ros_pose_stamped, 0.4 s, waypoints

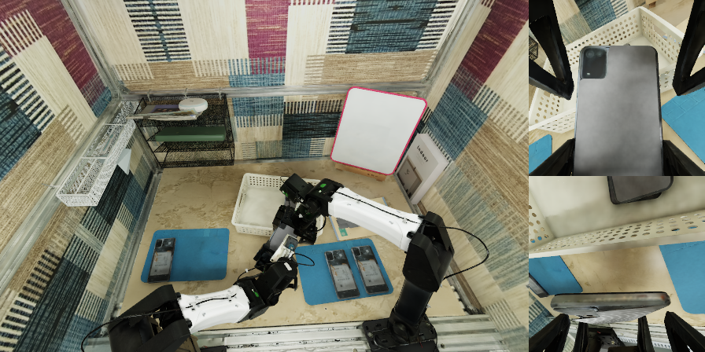R 291 -25 153, 6 33 -94, -47 -82 -32, 92. L 254 14 125, 83 -30 -46, -49 -80 -35, 76. Camera -72 88 879, 65 -7 -76, -14 -99 -2
right_pose: {position: {x: 0.2907, y: -0.0245, z: 0.1530}, orientation: {x: -0.954, y: 0.244, z: 0.013, w: 0.172}}
right_gripper: {position: 0.0916}
left_pose: {position: {x: 0.2536, y: 0.0144, z: 0.1247}, orientation: {x: -0.795, y: 0.317, z: -0.517, w: 0.016}}
left_gripper: {position: 0.0764}

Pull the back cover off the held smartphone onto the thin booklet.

right_pose: {position: {x: 0.2935, y: -0.0223, z: 0.1549}, orientation: {x: -0.953, y: 0.244, z: 0.013, w: 0.182}}
right_gripper: {position: 0.0924}
left_pose: {position: {x: 0.2535, y: 0.0128, z: 0.1268}, orientation: {x: -0.794, y: 0.313, z: -0.522, w: 0.011}}
left_gripper: {position: 0.0597}
